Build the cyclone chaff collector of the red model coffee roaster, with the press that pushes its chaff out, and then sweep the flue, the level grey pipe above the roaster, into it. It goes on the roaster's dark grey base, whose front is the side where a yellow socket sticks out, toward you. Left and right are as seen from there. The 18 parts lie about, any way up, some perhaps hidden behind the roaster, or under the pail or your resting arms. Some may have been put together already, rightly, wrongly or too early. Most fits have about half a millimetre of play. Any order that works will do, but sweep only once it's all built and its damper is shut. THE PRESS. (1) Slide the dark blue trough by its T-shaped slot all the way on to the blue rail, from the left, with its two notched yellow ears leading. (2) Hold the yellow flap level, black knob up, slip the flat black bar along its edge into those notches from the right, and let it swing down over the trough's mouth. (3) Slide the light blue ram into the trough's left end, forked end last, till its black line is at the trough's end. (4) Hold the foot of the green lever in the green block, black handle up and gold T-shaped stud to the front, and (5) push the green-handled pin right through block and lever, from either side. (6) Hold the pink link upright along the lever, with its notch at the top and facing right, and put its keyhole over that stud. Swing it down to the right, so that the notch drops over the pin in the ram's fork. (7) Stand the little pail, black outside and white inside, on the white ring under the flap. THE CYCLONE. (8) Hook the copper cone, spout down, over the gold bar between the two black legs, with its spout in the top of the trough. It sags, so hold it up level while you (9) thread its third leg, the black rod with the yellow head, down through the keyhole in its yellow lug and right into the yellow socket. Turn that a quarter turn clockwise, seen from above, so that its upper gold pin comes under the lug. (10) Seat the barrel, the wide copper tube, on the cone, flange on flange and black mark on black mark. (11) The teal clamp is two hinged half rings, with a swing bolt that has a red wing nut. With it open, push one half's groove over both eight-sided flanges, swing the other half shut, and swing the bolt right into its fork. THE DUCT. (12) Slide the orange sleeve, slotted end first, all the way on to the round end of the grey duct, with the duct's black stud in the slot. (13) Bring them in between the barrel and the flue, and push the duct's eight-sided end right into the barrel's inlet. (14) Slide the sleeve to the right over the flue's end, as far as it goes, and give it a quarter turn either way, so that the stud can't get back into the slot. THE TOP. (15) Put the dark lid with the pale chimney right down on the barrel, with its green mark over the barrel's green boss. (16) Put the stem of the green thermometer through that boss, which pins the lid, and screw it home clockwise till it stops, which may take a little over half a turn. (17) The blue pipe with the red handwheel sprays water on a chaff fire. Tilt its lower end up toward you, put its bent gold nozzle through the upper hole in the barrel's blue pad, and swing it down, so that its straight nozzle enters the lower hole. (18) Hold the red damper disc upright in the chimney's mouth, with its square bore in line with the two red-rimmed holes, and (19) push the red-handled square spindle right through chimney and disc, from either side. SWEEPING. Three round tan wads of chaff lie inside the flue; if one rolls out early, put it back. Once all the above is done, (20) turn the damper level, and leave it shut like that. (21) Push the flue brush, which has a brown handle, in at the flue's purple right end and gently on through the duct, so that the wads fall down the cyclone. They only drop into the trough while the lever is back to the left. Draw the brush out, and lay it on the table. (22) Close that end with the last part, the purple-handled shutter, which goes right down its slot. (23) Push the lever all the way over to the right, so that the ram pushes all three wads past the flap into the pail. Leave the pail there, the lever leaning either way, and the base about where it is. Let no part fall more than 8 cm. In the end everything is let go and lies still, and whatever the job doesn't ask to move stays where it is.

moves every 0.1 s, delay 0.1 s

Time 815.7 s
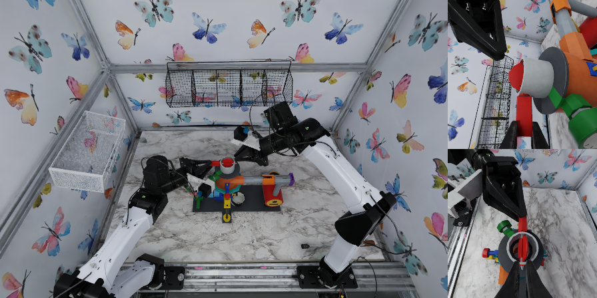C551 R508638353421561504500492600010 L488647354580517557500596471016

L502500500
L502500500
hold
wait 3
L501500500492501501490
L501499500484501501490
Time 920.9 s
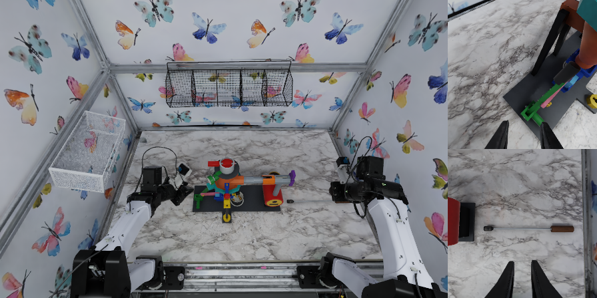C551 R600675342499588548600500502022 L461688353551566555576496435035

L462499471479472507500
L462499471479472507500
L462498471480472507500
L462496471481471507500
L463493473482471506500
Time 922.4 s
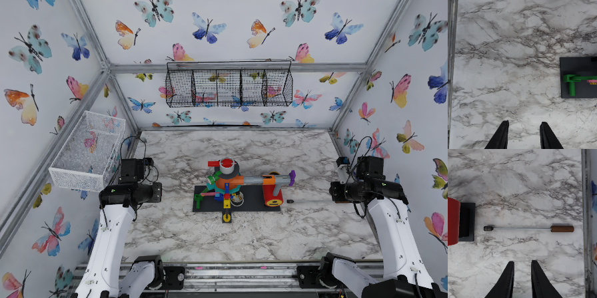C551 R600675342499588548600500502022 L435673341501586551600499499035

L497506494495497500500
L498506495496498500500
L498504497
L499502498
hold
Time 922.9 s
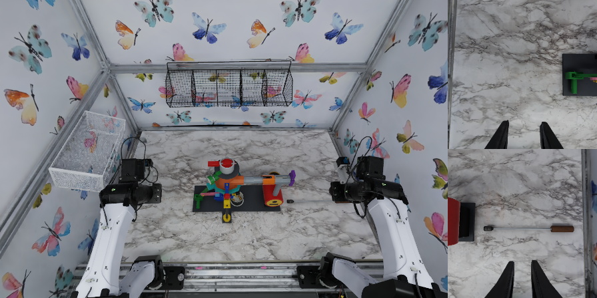C551 R600675342499588548600500502022 L435674340500588548600499502035

hold
hold
hold
hold
hold
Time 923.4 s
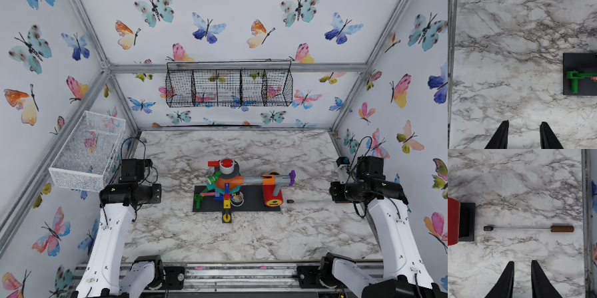C551 R600675342499588548600500502022 L434675340500588547600499502035

hold
hold
hold
hold
hold
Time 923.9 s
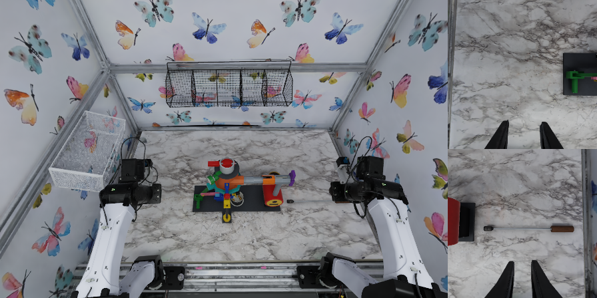C551 R600675342499588548600500502022 L434675340500588547600499502035

hold
hold
hold
hold
hold
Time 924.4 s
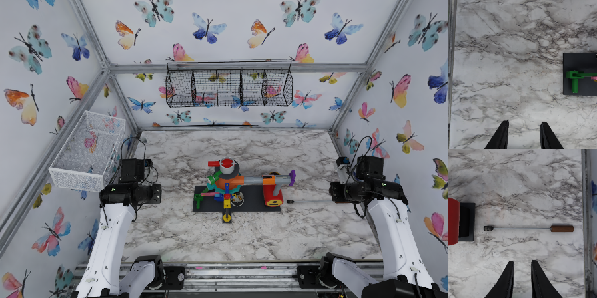C551 R600675342499588548600500502022 L434675340500588547600499502035

done
